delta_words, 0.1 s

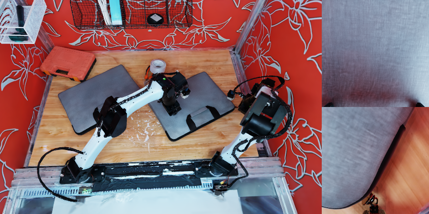R 438 894 476, -7 97 23, 56 -15 81, 9. L 61 867 465, 17 98 9, 50 -1 -87, 75. Camera 916, 1 88 48, 100 -1 0

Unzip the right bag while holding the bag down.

R right 5 near 6 tipaway 5 cw 11 tipright 1 close 9 L left 2 down 6 away 1 tipleft 1 open 1
